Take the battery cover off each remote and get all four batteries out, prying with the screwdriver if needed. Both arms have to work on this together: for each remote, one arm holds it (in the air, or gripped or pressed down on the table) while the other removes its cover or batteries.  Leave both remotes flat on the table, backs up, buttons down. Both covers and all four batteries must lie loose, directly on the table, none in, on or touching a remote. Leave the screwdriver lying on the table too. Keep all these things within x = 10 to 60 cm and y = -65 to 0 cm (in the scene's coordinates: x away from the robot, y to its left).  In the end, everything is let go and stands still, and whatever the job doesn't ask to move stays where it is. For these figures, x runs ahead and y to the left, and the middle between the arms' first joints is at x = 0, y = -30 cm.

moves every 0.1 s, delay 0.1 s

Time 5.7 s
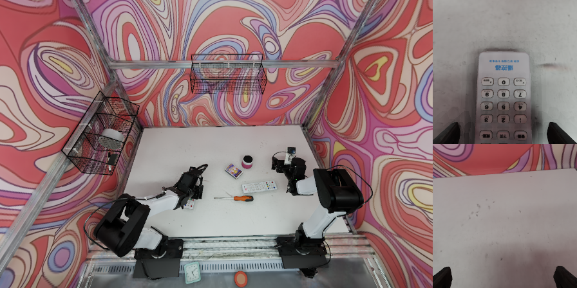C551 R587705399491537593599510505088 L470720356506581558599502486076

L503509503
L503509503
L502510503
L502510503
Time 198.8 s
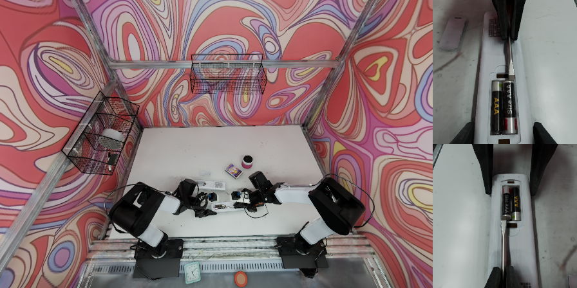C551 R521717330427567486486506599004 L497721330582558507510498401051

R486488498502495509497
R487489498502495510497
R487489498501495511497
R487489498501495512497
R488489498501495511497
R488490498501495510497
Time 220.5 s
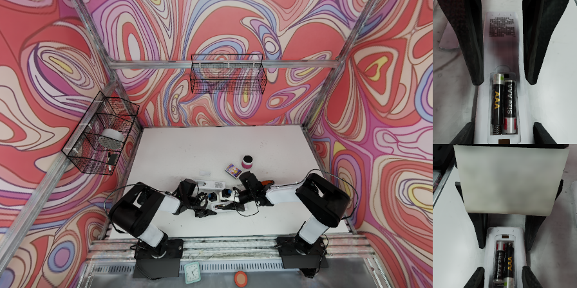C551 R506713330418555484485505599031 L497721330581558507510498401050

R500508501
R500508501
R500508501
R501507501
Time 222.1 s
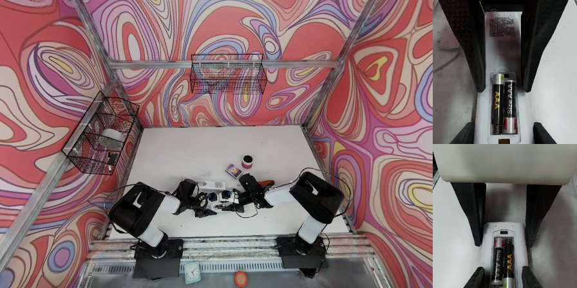C551 R506716330418555486486505599031 L497721330581558507510498401050

R503504499
R503504499
R503504499
R503504499
R502504499
R502504499
R502504499
R502504499
R502504499
R502503499
R502503499
R502503499499500498495
R502503499499500498495
R502503499499500498495
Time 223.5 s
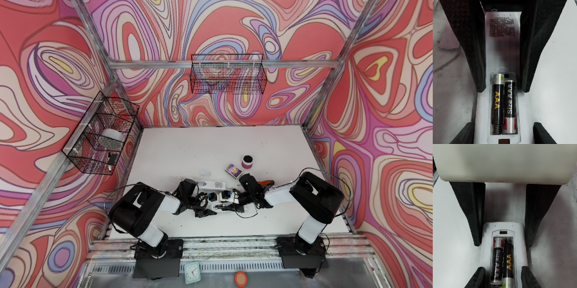C551 R506716330418556487487505599027 L497721330581558507510498401050

R502503498499500498495
R502503498499500498495
R502503498499500498495
R502503497499500498495
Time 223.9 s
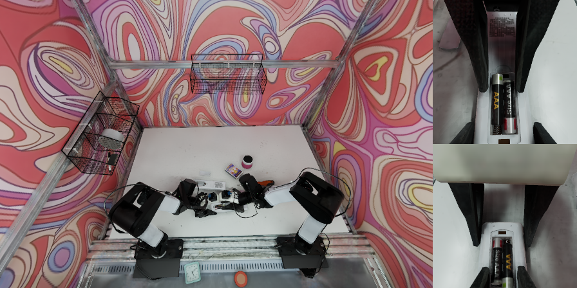C551 R506716330418556487487504599022 L497721330581558507510498401050

R503503497498500498495
R503503498499500498495
R502503498499500498495
R503503498499500498495
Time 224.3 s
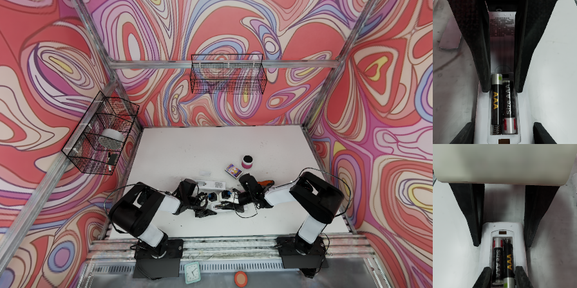C551 R506716330418556487487505599019 L497721330581558507510498401050

R503504498499500498508
R503503498
R503503498
R503503498
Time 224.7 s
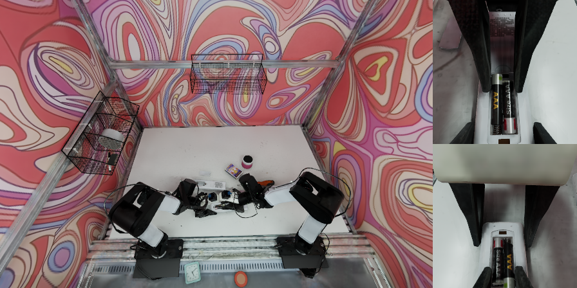C551 R506716330418556487487505599019 L497721330581558507510498401050

R502503498
R503504498
R502503498
R502503498
R501499500499500499500
R499493501499500500500
R498488502499500502500
R497483503499500503500
R496478503500500505500
R495473503501500506500
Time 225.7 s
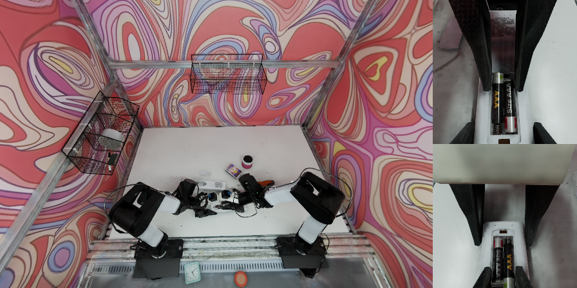C551 R506716330419557486488507599019 L497721330581558507510498401050

R494467502502499507500
R494463502502498507500
R491464502503497509500
R489467502504496510500
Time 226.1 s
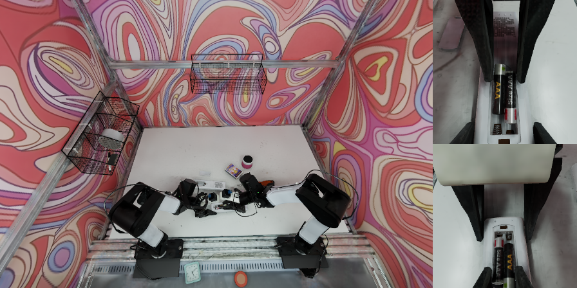C551 R508714330420559487491509599019 L497721330581558507510498401050

R488469503504496510500
R487469503504495511500
R487470503504495511500
R487470503505495511500
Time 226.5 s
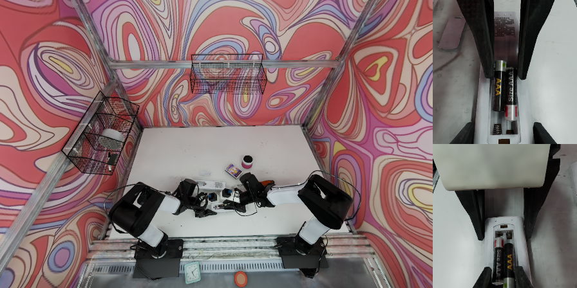C551 R508714330421560487492510599019 L497721330581558507510498401050

R488471503505495511500
R489476504505496509500
R493485503503498506500
R496493503503499504500
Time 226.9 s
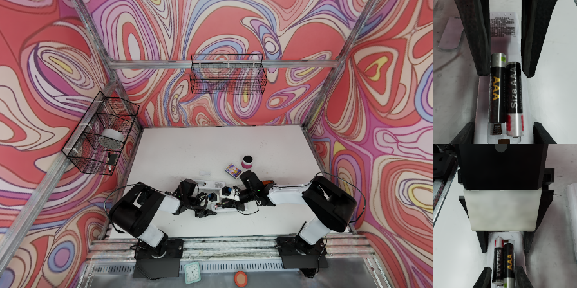C551 R505708330417553485487508599019 L497721330581558507510498401050

R499497502
R500499502
hold
R501502500
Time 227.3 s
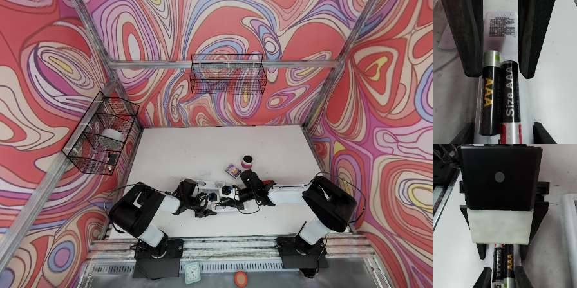C551 R504706331415551486487505599019 L497721330581558507510498401050

R502503500
R502503499
R502503499
R502503499
R501503499
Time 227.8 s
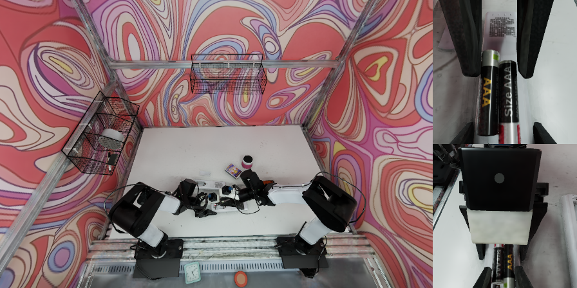C551 R504706330415551486487505599019 L497721330581558507510498401050

R501502500
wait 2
R510497502
R521492504
R533491509500500496500
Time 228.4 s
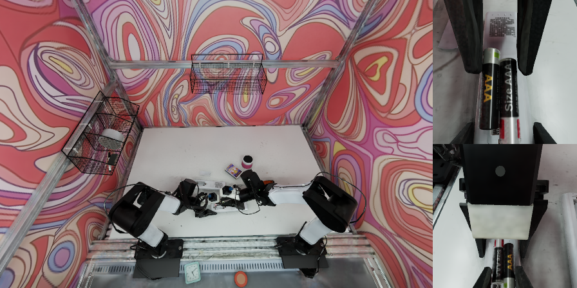C551 R507706332415552488489504599019 L497721330581558507510498401050

R539492509499498494500
R541498507498497492500
R541501504497495492500
R542503500497494493500
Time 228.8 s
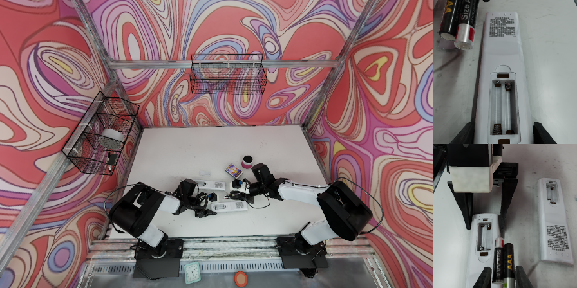C551 R520703339418557493492501600019 L497721330581558507510498401050

R543503498496494494500
R543503494496494496500
R543501491495494498500
R542500489495493500500
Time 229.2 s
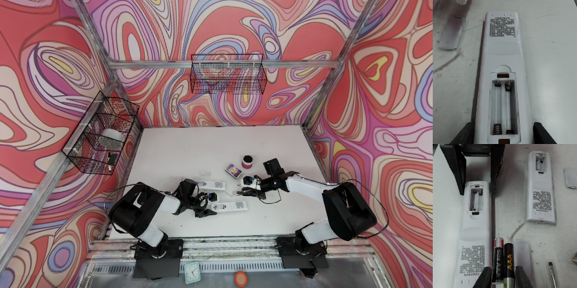C551 R535705343422562494493501600019 L497721330581558507510498401050

R541501487495494503500
R540503484494494505500
R538506480492495507500
R527513479492495508500
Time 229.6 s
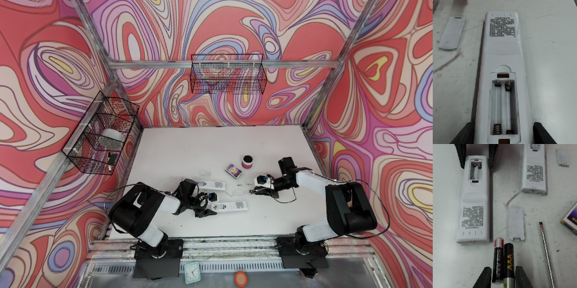C551 R550707344422562494493501600019 L497721330581558507510498401050

R516515480494495508500
R507516481495495508500
R503515481494497508500
R501511484493498507500
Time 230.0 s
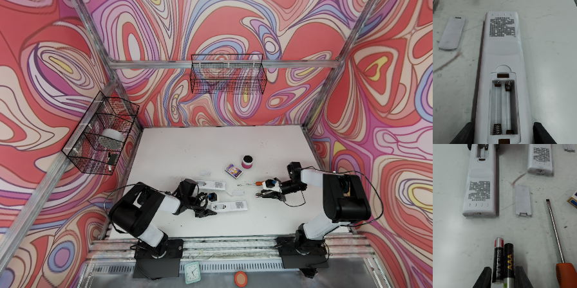C551 R556713342420559493490499600019 L497721330581558507510498401050

R498509487493499506500
R496507489494499506500
R496507489493500505500
R496505489492500505500
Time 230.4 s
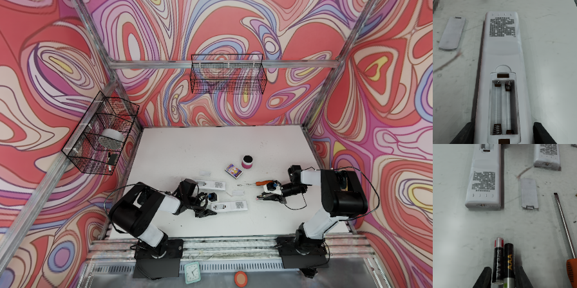C551 R557716342419559492489498599019 L497721330581558507510498401050

R496505489492501505500
R496506489491501505500
R496506488491501505500
R496506489491501505500
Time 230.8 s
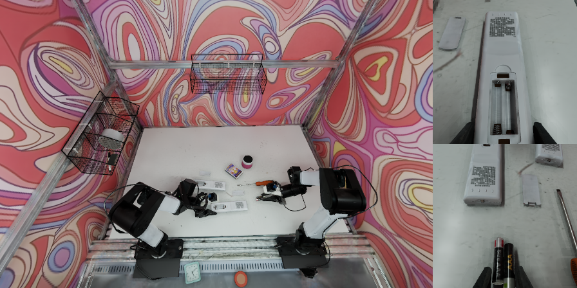C551 R557719342419559492489497599019 L497721330581558507510498401050

R496503489491501505500
R496503488491501504500
R496502488491500503500
R497502488490500503500
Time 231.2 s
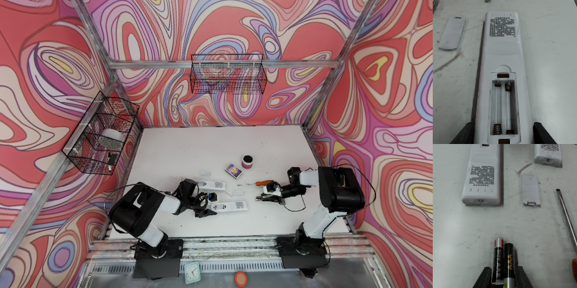C551 R557719342418557493489496599019 L497721330581558507510498401050

R497502488490500503500
R497502488490500503500
R498501489491500502500
R499501490493500501500
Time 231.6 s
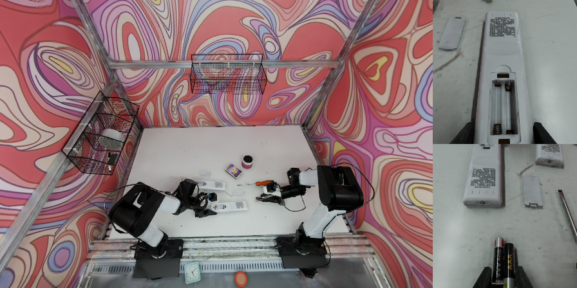C551 R556719341417555491489500599019 L497721330581558507510498401050

R499500493495500500500
R500500496
R500500498
hold
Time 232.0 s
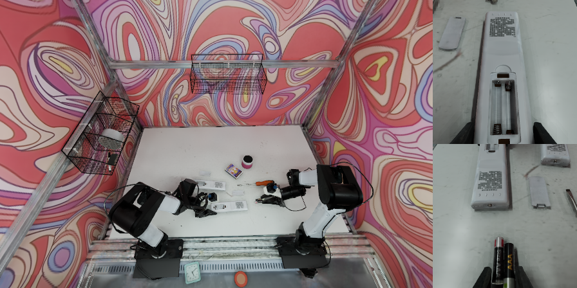C551 R556719339416554489489505599019 L497721330581558507510498401050

hold
hold
R500501501501500499514 L501501500500501500521
R500500501501500499510 L501501500500501500521
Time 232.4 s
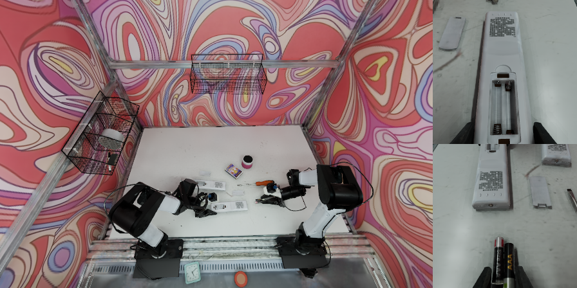C551 R556719339417554488489505599024 L497722330581558507510498401051

R501500501501500500505 L501501500500501499519
L502499499
L502499499
L503499499
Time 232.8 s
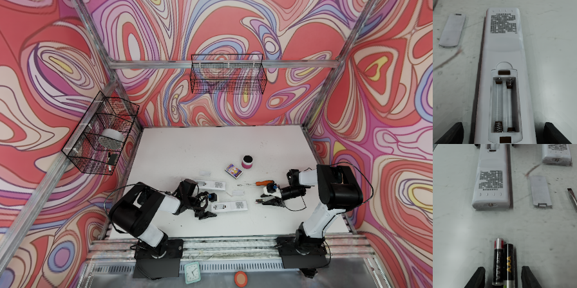C551 R556719339417554488489505599030 L496722330580559508510499401069

R500493501 L503491499
R500486501 L503483499
R500475501 L502470500
R500467501 L504458500500502496500
R506463501500500500540 L495455505502504495500
R512463499498500500540 L484457509503505494500
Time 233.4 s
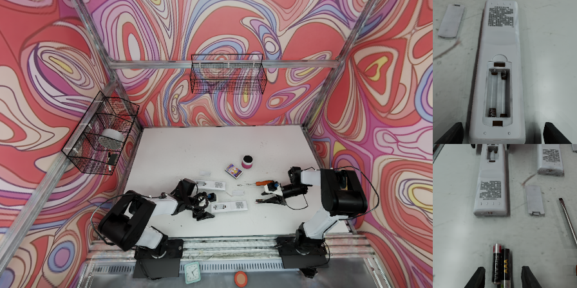C551 R556711340417554490489502599048 L493717329576564508513497401070

R517465497497500500527 L474466508502506495500
R514473495497499500507 L483472501501509493500
R507482492497498500500 L490470494502511489505
R501490492497497500500 L495468494504510486505
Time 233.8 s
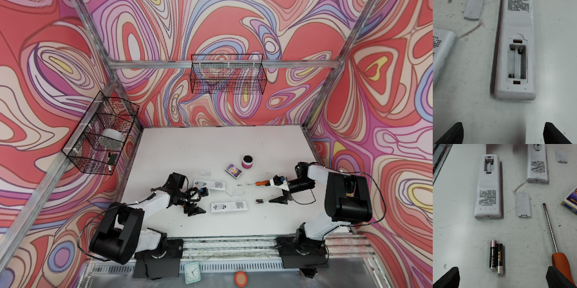C551 R561703341417554491491503600075 L481715330571570507516494401072

R500494494 L496466498506508484500
R501495498 L500465502508507483500
R501496499 L504465504508507483500
R501496500 L506466506509507483500
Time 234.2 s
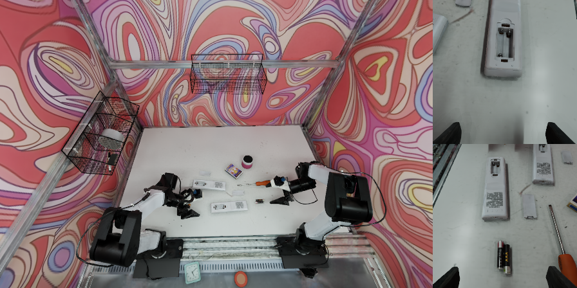C551 R561703339417554488489505599075 L475713327572570504514492401074

R500497500 L507467508509506484500
R500498500 L507468510509505484500
L507468510509504484500
L507469511509504484500
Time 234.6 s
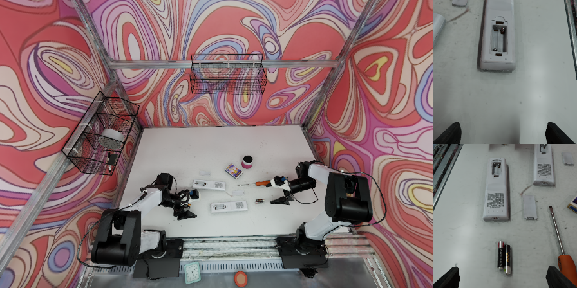C551 R561702339417554488489505599075 L472712326573569503512492401074

L509470511509504484500
L512471512509503485500
L514473513509503485500
L514474514509502485500
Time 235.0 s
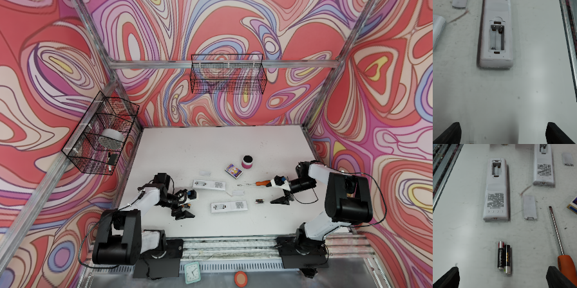C551 R561702339417554488489505599075 L471711325573568502511492401074

L514474515509502485500
L514474515509502485500
L513476514508501486500
L511480509506501488500
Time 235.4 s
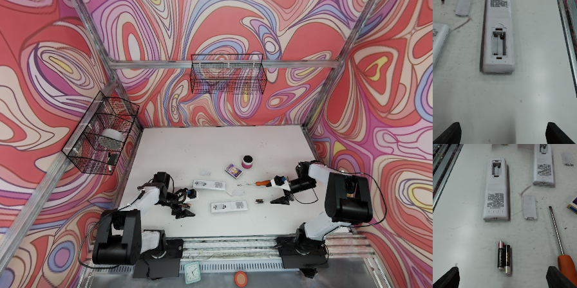C551 R561702339417554488489505599075 L472708328576565504509496401074

L509485505503501490500
L507488502502501492500
L506491501501500494500
L504495500500500496500
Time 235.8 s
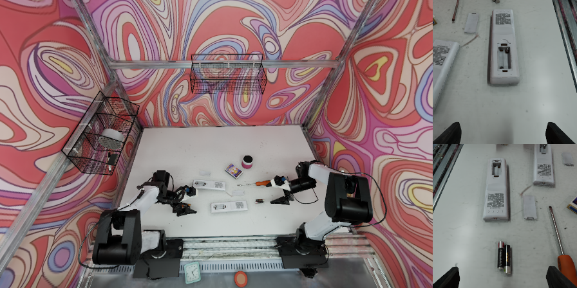C551 R561702339417554488489505599075 L474705329581559506508498400074

L502498499
hold
hold
L499502499
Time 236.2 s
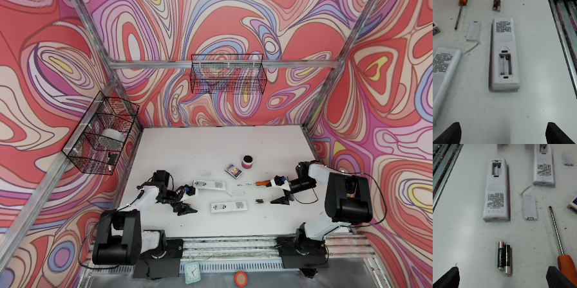C551 R561702339417554488489505599075 L475704329582557506508499400074

L499502499
L499502499
L499502499
L499502499
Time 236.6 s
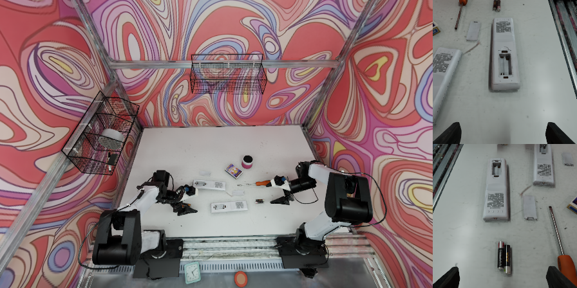C551 R561702339417554488489505599075 L475704329582557506508499400074

L499502499
L499502499
L500502499
hold
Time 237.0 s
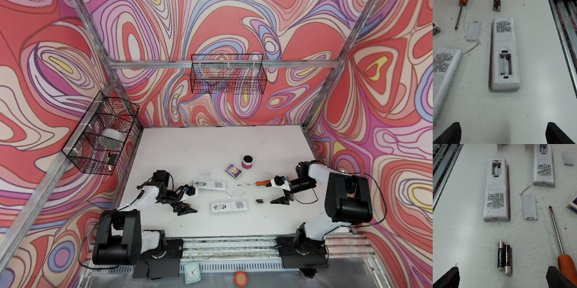C551 R561702339417554488489505599075 L475704329582557506508499400074

hold
L500502499
L500502499
L500501499
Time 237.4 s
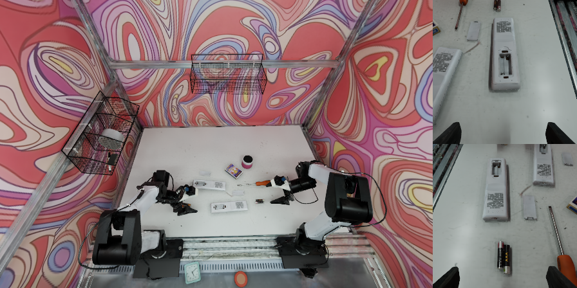C551 R561702339417554488489505599075 L475704329582557506508499400074

done
